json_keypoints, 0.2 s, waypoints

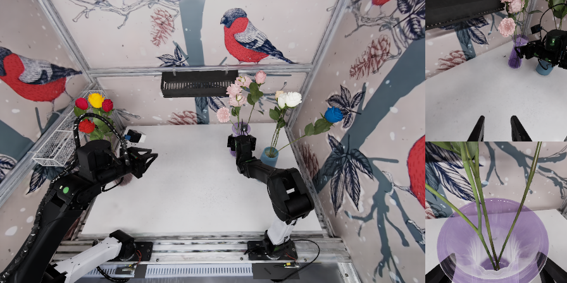R 488 -211 180, 96 -10 -27, -11 -99 -1, 93. L 248 154 368, 72 -54 -43, -60 -80 -1, 30. Camera -120 -74 871, 64 1 -77, -1 -100 -2
{"right": {"points": [373.6, -199.1, 212.5, 494.5, -155.1, 180.2, 482.3, -267.3, 179.2]}, "left": {"points": [160.7, 218.8, 419.6, 232.6, 134.0, 367.9, 262.7, 174.0, 368.3]}}

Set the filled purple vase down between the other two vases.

{"right": {"points": [404.9, -199.4, 202.4, 525.6, -153.9, 170.4, 514.5, -267.4, 170.7]}, "left": {"points": [161.1, 218.0, 420.6, 233.0, 133.8, 367.9, 262.7, 174.0, 367.9]}}
